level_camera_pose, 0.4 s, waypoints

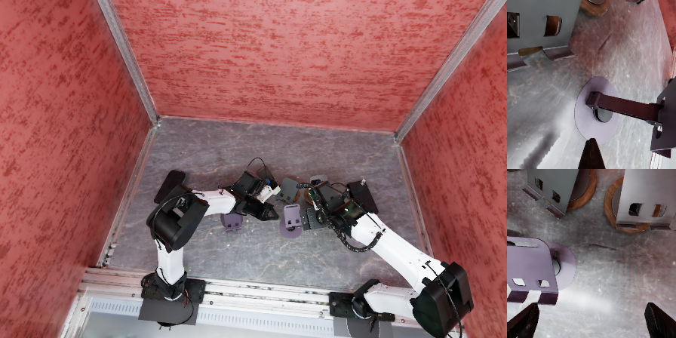R 223 840 352, -6 92 39, 98 -3 21, 85. L 93 921 382, 78 61 -11, 46 -69 -57, 0. Camera 961, 1 84 54, 100 -1 0
R556710338494592539598497521085 L523730345578561489546431443000

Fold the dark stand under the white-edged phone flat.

R545709335495586551599499513084 L523730345578561488546431443000
